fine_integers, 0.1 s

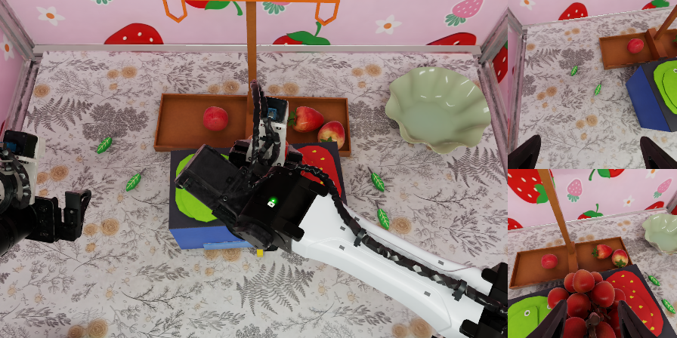R 323 -28 270, 82 -18 -55, -22 -97 0, 51. L 253 305 263, 70 -11 -71, -17 -99 -1, 96. Camera 5 -6 867, 43 1 -90, 0 -100 -1
32345,-2750,27013,26579,-3029,14398,5072,25296,30495,26310,28404,-2477,11739,9580

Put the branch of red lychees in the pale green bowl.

32388,-2746,26226,26963,-2694,13990,5011,25288,30491,26316,28399,-2476,11753,9580
